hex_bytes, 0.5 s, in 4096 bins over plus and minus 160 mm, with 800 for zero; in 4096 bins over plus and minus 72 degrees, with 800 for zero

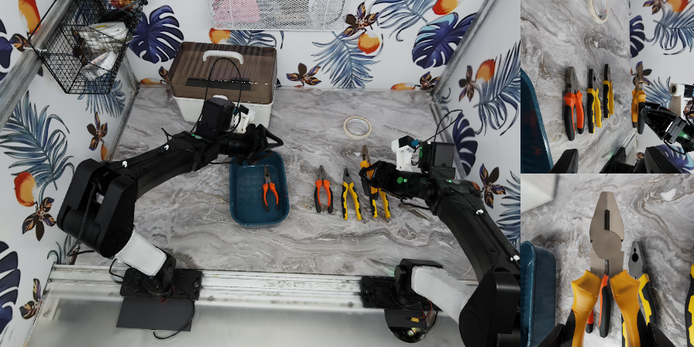R 287 703 438, -45 67 58, 82 57 -3, 57. L 26 649 498, 85 47 26, 49 -87 -4, 46. Camera 834, -1 84 54, 100 1 0

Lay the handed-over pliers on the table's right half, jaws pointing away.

83ED817B157787866CD2E783738886A1881188C865
